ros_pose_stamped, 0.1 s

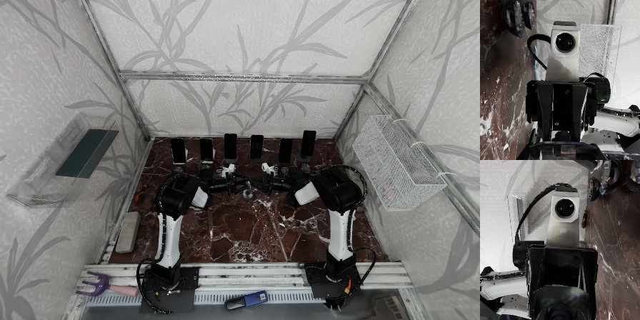R 348 -19 118, 15 99 0, 0 0 -100, 19. L 348 10 117, 13 -99 0, 6 0 100, 43. Camera -122 76 854, 63 -5 -78, -4 -100 3
right_pose: {position: {x: 0.3479, y: -0.0186, z: 0.1177}, orientation: {x: -0.707, y: 0.054, z: -0.053, w: 0.703}}
right_gripper: {position: 0.0189}
left_pose: {position: {x: 0.3476, y: 0.0097, z: 0.1174}, orientation: {x: 0.705, y: 0.068, z: 0.026, w: 0.705}}
left_gripper: {position: 0.0427}

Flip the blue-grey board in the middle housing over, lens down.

right_pose: {position: {x: 0.3478, y: -0.0215, z: 0.1178}, orientation: {x: -0.707, y: 0.052, z: -0.051, w: 0.704}}
right_gripper: {position: 0.0315}
left_pose: {position: {x: 0.3449, y: 0.0118, z: 0.1165}, orientation: {x: 0.706, y: 0.068, z: 0.025, w: 0.705}}
left_gripper: {position: 0.0374}
